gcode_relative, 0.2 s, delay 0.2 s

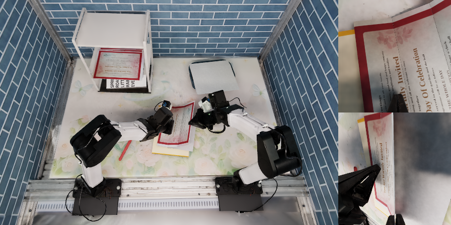R 276 -112 87, 13 66 -74, -15 -73 -67, 2. L 305 -5 28, 50 -38 -78, -38 -90 20, 0. Camera -123 17 963, 46 -3 -89, -2 -100 2

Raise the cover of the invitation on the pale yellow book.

T1 G91 G1 X-1.2 Y-1.9 Z-0.4 A2.9 B-0.3 C-0.3 S0.0
T2 G91 G1 X-4.0 Y6.4 Z23.2 A1.5 B-1.5 C-0.8 S0.0
